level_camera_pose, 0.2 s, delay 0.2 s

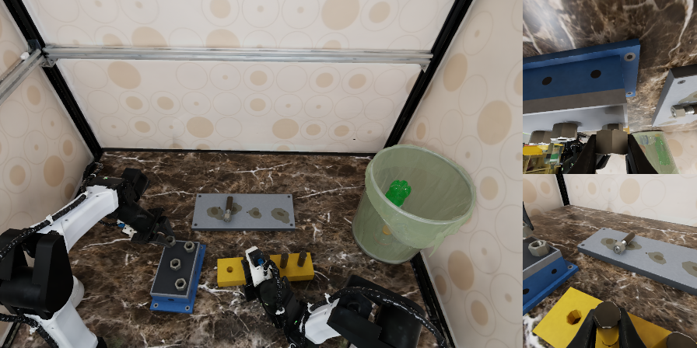R -15 792 355, -48 26 84, 87 1 49, 22. L -241 777 412, 52 85 -6, 23 -7 97, 26. Camera 881, 2 76 65, 100 -3 0
R496698339452526584587501549022 L440694353552585494523493597026

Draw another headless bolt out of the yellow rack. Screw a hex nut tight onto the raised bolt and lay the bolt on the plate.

R496685339450511586586509550015 L445686353564577507521474594019
